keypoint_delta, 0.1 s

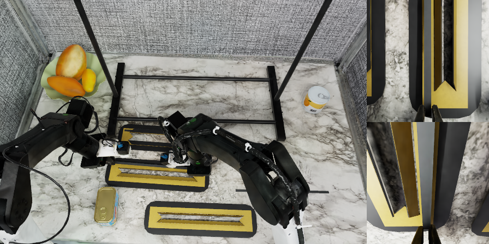R 59 868 334, 15 99 0, 8 -1 100, 7. L -223 857 354, 42 91 -2, -7 1 -100, 7. Camera 893, 0 87 50, 100 0 0

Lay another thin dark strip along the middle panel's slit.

R501507499502500501502500492 L500516500500499501499500492
